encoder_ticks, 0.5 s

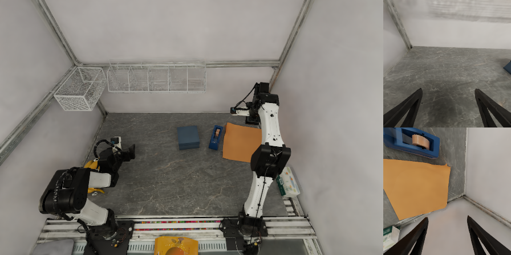R joints -9 119 129 -72 -1 -92, 490 -383 235, 47 -6 -88, 87 -13 47, 72. L joints 3 90 20 53 5 0, 392 312 98, 95 -3 -30, -2 -100 4, 92. Camera -120 -57 873, 64 -1 -77, -1 -100 0
1940,3399,3514,1232,2040,1007,72,2088,3073,2279,2646,2100,2044,92

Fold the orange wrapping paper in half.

1941,3399,3515,1217,2042,1006,74,2088,3073,2279,2645,2100,2044,92
